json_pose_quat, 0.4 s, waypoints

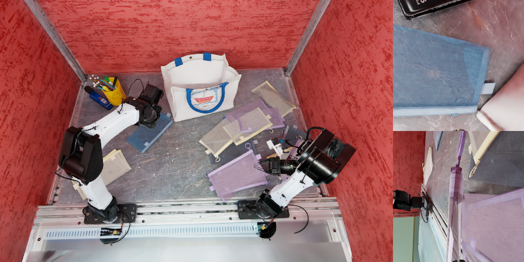R 156 -289 98, 17 92 -36, 14 -39 -91, 2. L 392 144 107, 40 2 -92, 82 -44 35, 2. Camera -115 -40 934, 47 -1 -88, -3 -100 -1
{"right": {"position": [0.156, -0.289, 0.098], "rotation": [0.553, -0.826, -0.013, -0.111], "gripper": 0.002}, "left": {"position": [0.392, 0.144, 0.107], "rotation": [0.101, 0.831, 0.517, 0.179], "gripper": 0.002}}

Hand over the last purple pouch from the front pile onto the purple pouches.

{"right": {"position": [0.141, -0.297, 0.085], "rotation": [0.580, -0.809, -0.016, -0.091], "gripper": 0.000}, "left": {"position": [0.390, 0.147, 0.107], "rotation": [0.094, 0.835, 0.513, 0.175], "gripper": 0.001}}
